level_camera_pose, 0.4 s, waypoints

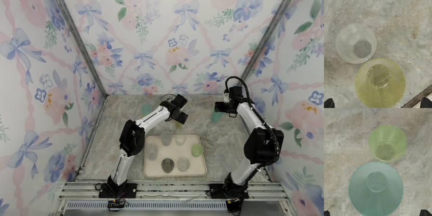R 407 707 577, 5 85 53, 100 0 -9, 91. L 108 745 543, 28 86 43, 83 0 -55, 91. Camera 873, 0 77 64, 100 0 0
R602677394505585553600500491091 L527686386528586543583500445091

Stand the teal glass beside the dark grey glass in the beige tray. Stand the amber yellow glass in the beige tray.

R602679402505580559600501491092 L532688391534581548583498445092
